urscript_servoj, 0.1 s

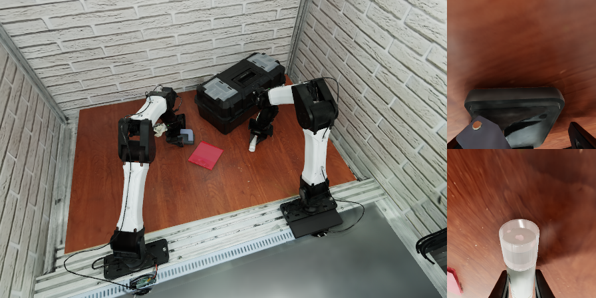R joints 5 112 72 -50 -17 33, 339 -226 25, -4 29 -96, -48 -85 -24, 24. L joints -22 147 129 -66 15 -95, 462 68 18, -1 -28 -96, 95 -31 8, 88. Camera -274 96 877, 57 -17 -80, -29 -96 0
servoj([0.0921, 1.9624, 1.2525, -0.8642, -0.2951, 0.5751]) # right
rq_move(187) # right
servoj([-0.3894, 2.5713, 2.2462, -1.1441, 0.2567, -1.6513]) # left
rq_move(6) # left

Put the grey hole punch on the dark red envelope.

servoj([0.1043, 1.9647, 1.2345, -0.8510, -0.2893, 0.5878]) # right
rq_move(255) # right
servoj([-0.3945, 2.5695, 2.2243, -1.1312, 0.2503, -1.6599]) # left
rq_move(4) # left
